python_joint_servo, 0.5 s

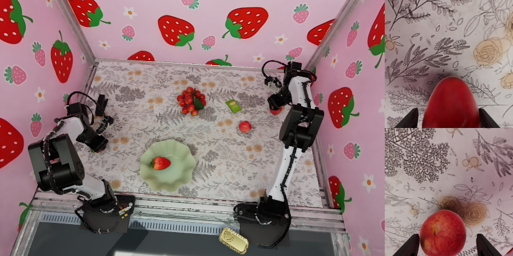R joints -10 136 119 -64 0 -45, 493 -396 55, 16 -3 -99, 56 -82 11, 64. L joints 23 88 48 -42 -1 55, 244 409 34, 11 5 -99, -53 -84 -11, 65. Camera -137 -30 959, 47 3 -88, 7 -100 1
right.servo_j([-0.181, 2.376, 2.082, -1.111, 0.005, -0.793])
right.gripper.move(0.064)
left.servo_j([0.393, 1.540, 0.832, -0.738, -0.017, 0.965])
left.gripper.move(0.065)

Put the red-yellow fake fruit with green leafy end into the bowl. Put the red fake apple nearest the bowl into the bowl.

right.servo_j([-0.182, 2.425, 2.064, -1.092, 0.004, -0.789])
right.gripper.move(0.047)
left.servo_j([0.395, 1.532, 0.809, -0.729, -0.013, 0.952])
left.gripper.move(0.050)
